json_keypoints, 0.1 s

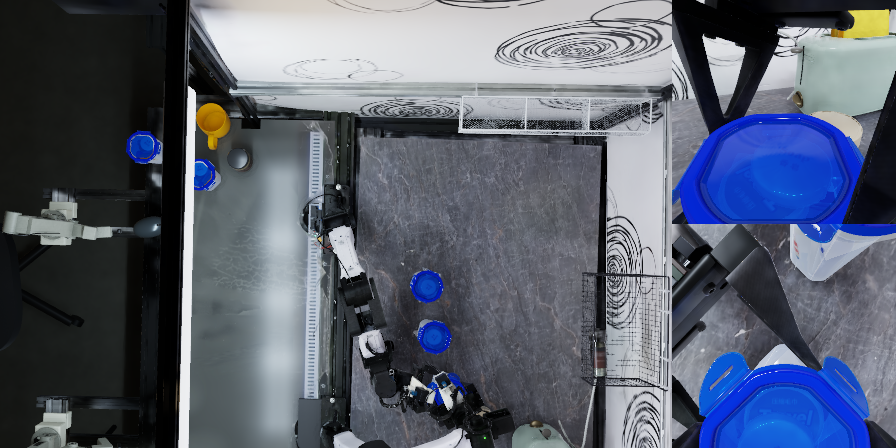R 312 -159 151, -18 30 -94, 86 51 0, 85. L 293 -160 118, 97 -24 -8, -25 -97 -2, 88. Camera 23 256 2016, -1 2 -100, 100 2 -1
{"right": {"points": [333.5, -195.1, 263.4, 266.6, -185.7, 151.1, 357.0, -131.5, 151.3]}, "left": {"points": [177.3, -131.3, 127.7, 280.2, -212.7, 117.6, 306.6, -108.3, 119.4]}}

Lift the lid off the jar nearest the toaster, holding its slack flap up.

{"right": {"points": [323.7, -199.1, 284.8, 266.7, -187.6, 168.6, 351.5, -135.7, 174.8]}, "left": {"points": [177.3, -131.3, 127.7, 280.1, -213.0, 117.5, 306.6, -107.9, 119.5]}}
